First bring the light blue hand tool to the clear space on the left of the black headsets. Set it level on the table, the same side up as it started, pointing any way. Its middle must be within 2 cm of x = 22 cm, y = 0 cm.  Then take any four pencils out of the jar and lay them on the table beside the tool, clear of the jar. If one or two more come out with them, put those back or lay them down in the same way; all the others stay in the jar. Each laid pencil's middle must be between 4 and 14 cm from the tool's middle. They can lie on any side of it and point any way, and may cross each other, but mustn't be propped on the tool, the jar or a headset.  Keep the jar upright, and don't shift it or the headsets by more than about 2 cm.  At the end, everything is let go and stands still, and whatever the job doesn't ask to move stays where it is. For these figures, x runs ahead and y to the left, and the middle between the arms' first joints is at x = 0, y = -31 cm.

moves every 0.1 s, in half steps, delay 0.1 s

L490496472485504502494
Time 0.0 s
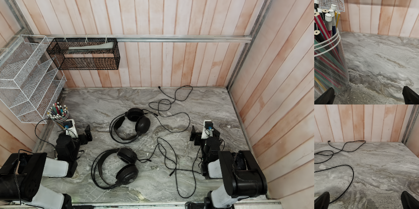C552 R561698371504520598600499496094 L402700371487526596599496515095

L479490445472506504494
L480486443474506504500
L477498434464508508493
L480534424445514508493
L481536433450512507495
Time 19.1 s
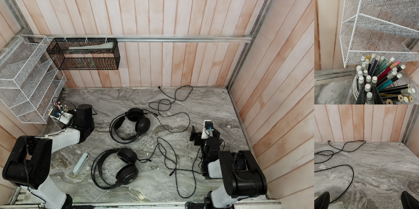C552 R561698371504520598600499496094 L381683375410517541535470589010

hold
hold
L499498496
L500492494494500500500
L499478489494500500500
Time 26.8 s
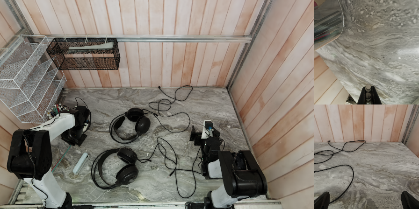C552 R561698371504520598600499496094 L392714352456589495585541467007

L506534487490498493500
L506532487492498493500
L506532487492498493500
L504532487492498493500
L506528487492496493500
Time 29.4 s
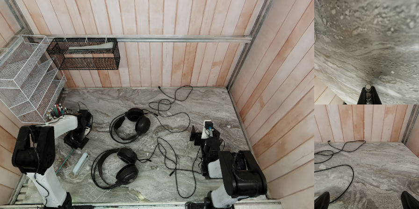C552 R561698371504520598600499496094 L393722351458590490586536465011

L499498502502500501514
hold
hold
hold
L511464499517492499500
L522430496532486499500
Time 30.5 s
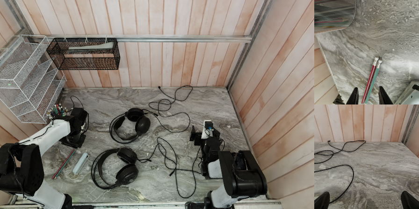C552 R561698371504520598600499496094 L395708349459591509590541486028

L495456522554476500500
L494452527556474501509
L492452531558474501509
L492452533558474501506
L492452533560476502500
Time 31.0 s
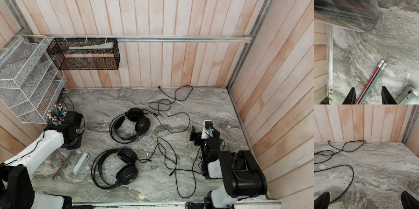C552 R561698371504520598600499496094 L394702349458586528591541512036

L493450536560476502500
L493448536562474503500
L493446537562474503500
L493446537565474501500
L492444539565472501500
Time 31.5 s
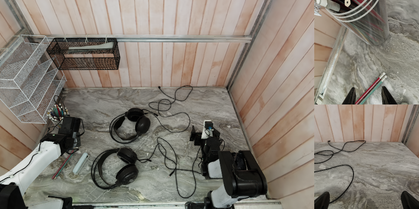C552 R561698371504520598600499496094 L393697350452575545587534537036

L492444539566472502500
L493442542567472500500
L492442539567472500500
L493438542569472501500
L494436540571472501500
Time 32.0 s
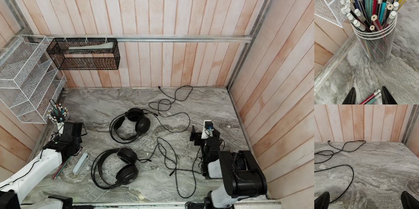C552 R561698371504520598600499496094 L392692354443559558579520558036

L496438541571472501500
L494438538570472499500
L492442539570472499500
L490444539568472498500
L487452536559476499500
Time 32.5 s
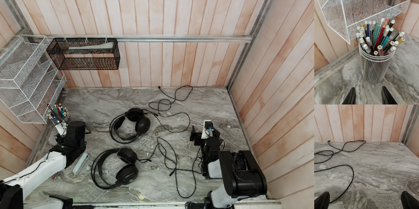C552 R561698371504520598600499496094 L391687359434537565570498572036

L486454531551480499500
L486460525542486499500
L487464523536488499500
L487470521532490499500
L485474521527490500500
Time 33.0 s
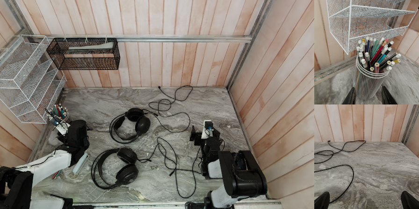C552 R561698371504520598600499496094 L389684364428524566563482576036

L486478517523492501500
L490478512518494502500
L493480508514496502500
L496484505510496503500
L497488503506498502500
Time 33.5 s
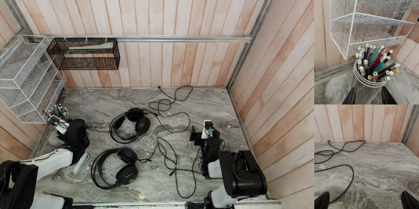C552 R561698371504520598600499496094 L388682366426518565560474576036

L497490503
L497490503
L497490503
L499494504
L499496502
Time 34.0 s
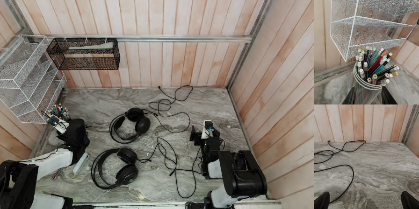C552 R561698371504520598600499496094 L387681366426517565560473576036

hold
hold
hold
L490508499506496494480
L478518495510492487480
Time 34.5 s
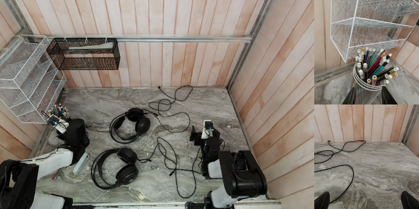C552 R561698371504520598600499496094 L387681367425516565560473576032

L478518497510494488487
L485516502507498490500
L491512510504502493500
L491510516504504495500
L489510522504506495500
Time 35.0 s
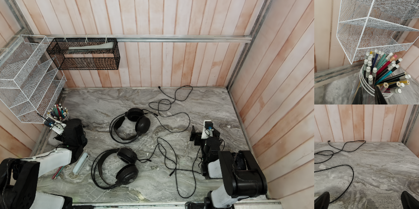C552 R561698371504520598600499496094 L382683366422517561554469578017

L490506524503506497500
L495500524503508497500
L496496526503508497500
L496492526505508497500
L495492528505508497500
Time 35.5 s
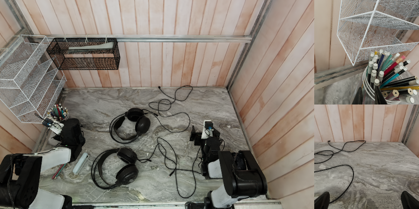C552 R561698371504520598600499496094 L379685367422518560553469579017

L498494527505508497500
L501490523505508497500
L506490521505508497500
L507488519505506497500
L507488517505506497500
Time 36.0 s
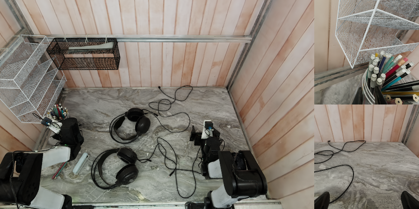C552 R561698371504520598600499496094 L377686369423518561554469578017

L507488517504506499500
L508490515503506499500
L507492513503506499500
L505496510
L503500505
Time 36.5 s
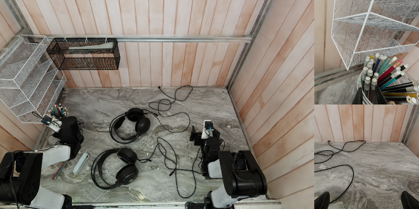C552 R561698371504520598600499496094 L378685371424518562555467577017

hold
hold
hold
hold
L498498499499508502510
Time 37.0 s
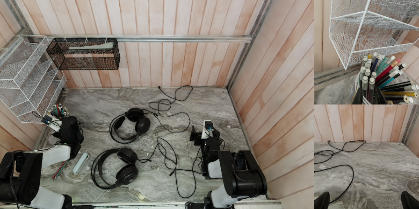C552 R561698371504520598600499496094 L378685371425518563556467576017

L496494499499518502510
L496494499497526503507
L499496497497530503500
L501496503497526503500
L502498507499522502500
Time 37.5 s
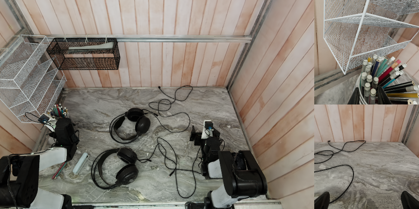C552 R561698371504520598600499496094 L376684372431519570563469571026

L501498509499514502500
L498500508502510501500
L501500503502506501500
hold
hold
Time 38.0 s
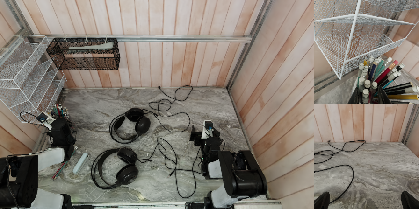C552 R561698371504520598600499496094 L375684374436519574568470567026

hold
hold
hold
L501504496
L501506496
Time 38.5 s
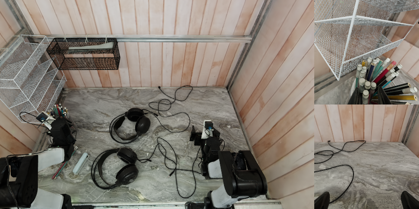C552 R561698371504520598600499496094 L376684374436518575569469566026

L501504498
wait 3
L506502495
L509500492
L512500489
L512500487501498498494
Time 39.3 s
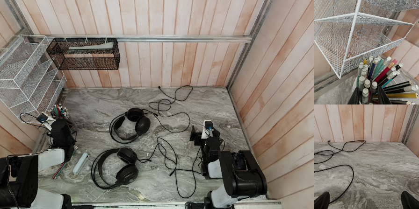C552 R561698371504520598600499496094 L376684373436518575569469566026

L515500484501498498494
L512500487
L505500489
L502500492
L502498494
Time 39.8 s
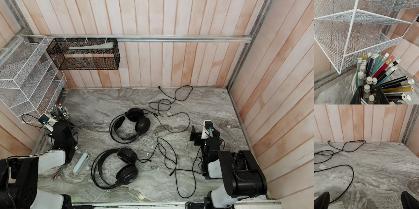C552 R561698371504520598600499496094 L378685372437518576569469565021

L500498494
L500498494
L500498494
L499498496
hold
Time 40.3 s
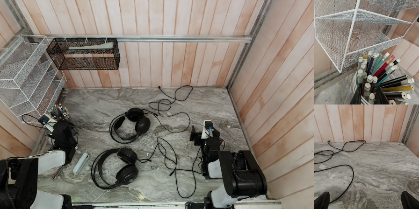C552 R561698371504520598600499496094 L378685372437518575569468566021

hold
hold
hold
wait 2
L506496500500500500494
L513494500500500500494
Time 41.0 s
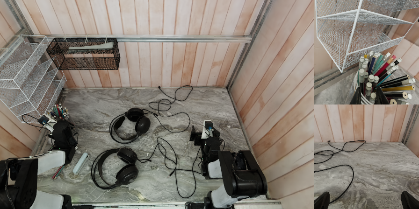C552 R561698371504520598600499496094 L378685371436519575568468566020

L511494499
L506496500
hold
hold
hold
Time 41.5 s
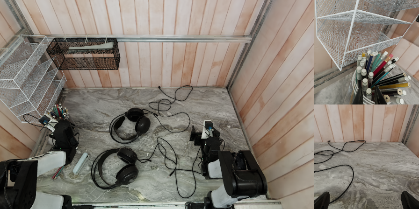C552 R561698371504520598600499496094 L379684371436519575568469566016

hold
L499498502502500501490
L499498502502500501490
hold
hold
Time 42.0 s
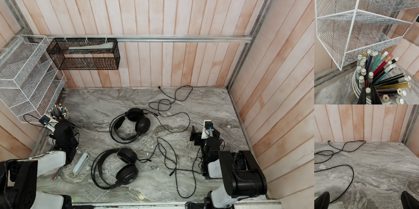C552 R561698371504520598600499496094 L379684371436519574568469566007

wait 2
L499494497498500499500
L497492495
L497482489496500501500
L496470486494502500500
L495458482494502500500
L495452482494502500500
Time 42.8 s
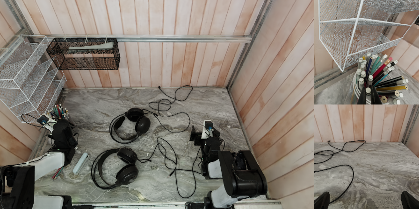C552 R561698371504520598600499496094 L379681369436518575568468566007

L493446481492502500500
L489446480490502499500
L488440477490504499500
L491440474490504499500
L491440474490504499500
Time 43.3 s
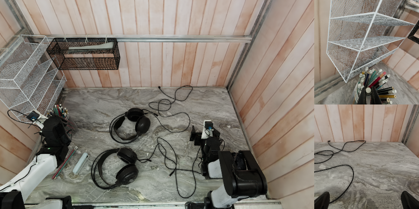C552 R561698371504520598600499496094 L378667365435517574567467566007

L493440475489504501500
L491440474489504501500
L492440472487504500500
L492442472487504500500
L494444473489504501500
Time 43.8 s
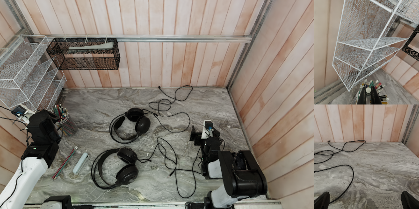C552 R561698371504520598600499496094 L376651360435516574567466566007

L493444475492504500500
L493442477494504500500
L495462484494504500500
L499484491492504500500
L501504496489506501500
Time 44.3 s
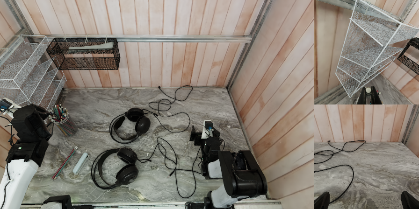C552 R561698371504520598600499496094 L374639356435515574567465566007

L501506498491504501500
L500500500494504500500
hold
hold
hold
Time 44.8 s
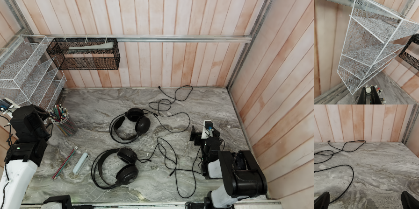C552 R561698371504520598600499496094 L374640355436518575568467566007

hold
hold
hold
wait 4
L506506494487506500500
L512512487472514502500
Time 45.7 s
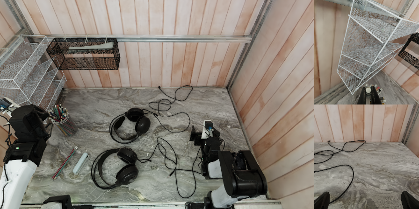C552 R561698371504520598600499496094 L375640356437519575568468566007

L519522481460520502500
L524532478451524502500
L528546477448526500500
L528552477444526499500
L527560479441526501500
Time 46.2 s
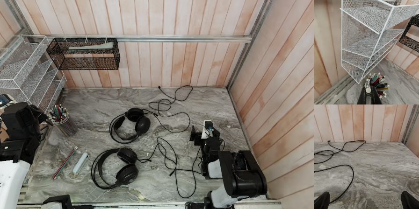C552 R561698371504520598600499496094 L377640352445534576576482563007

L527566479441526501500
L528572477441526501500
L526572477441526501500
L526574479441526501500
L523578480443526501500
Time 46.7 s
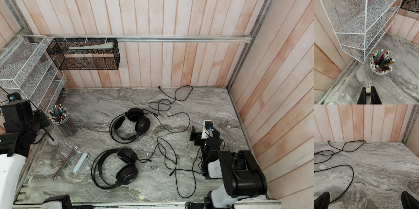C552 R561698371504520598600499496094 L381648350456557569585502553007

L523586480444526499500
L523590480444526499500
L522592482446526500500
L522592484446524500500
L522592484448524500500
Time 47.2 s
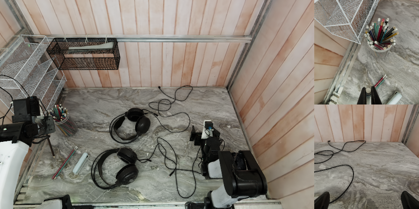C552 R561698371504520598600499496094 L385662348465577553592517536007

L524594484445526502500
L524594482445526502500
L525598481445526502500
L524598478446526500500
L525598474443526501500
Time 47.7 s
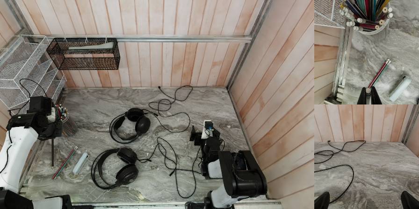C552 R561698371504520598600499496094 L387676348470590533595526516007

L525602472441526501500
L525602468439526500500
L521600465441524502500
L522596463441524502500
L522594463441524502500
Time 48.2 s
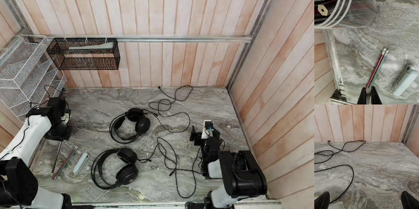C552 R561698371504520598600499496094 L391693348474596509596527493007

L518592462440524504500
L514586460444524506500
L509574465452520506500
L506560466458518506500
L501540469469512507500
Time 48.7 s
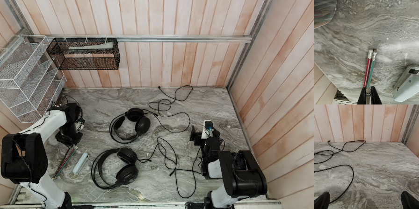C552 R561698371504520598600499496094 L394710347474596486594521473007

L500534473477508507500
L500528475481506507500
L498530472483506507500
L499532468481504507500
L499532464481504507500
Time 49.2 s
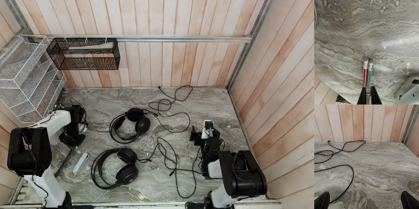C552 R561698371504520598600499496094 L395715348473595482593520468007

L500534460479504506500
L499534458479504506500
L499532458479504506500
L499528456479502506500
L499522456479502506500
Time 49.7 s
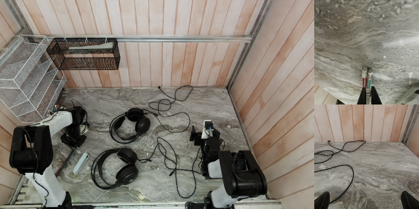C552 R561698371504520598600499496094 L395719349473595482592520467007

L499520458479502506500
L499518458481502507500
L500518458481502507500
L500516458481502507500
L499512462484502505500
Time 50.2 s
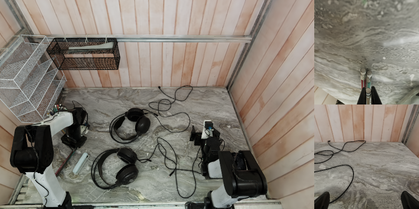C552 R561698371504520598600499496094 L395720347472594480592520466007

L498504472488500505500
L498498480491498501500
L499496489
L500498494
hold
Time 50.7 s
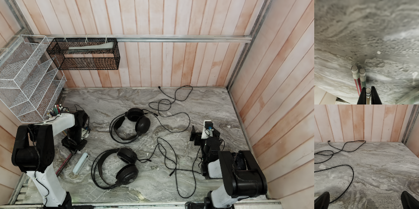C552 R561698371504520598600499496094 L395721343470592475591520464007

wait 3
L501500504
L501498504
L501498504
L501498504
hold
hold
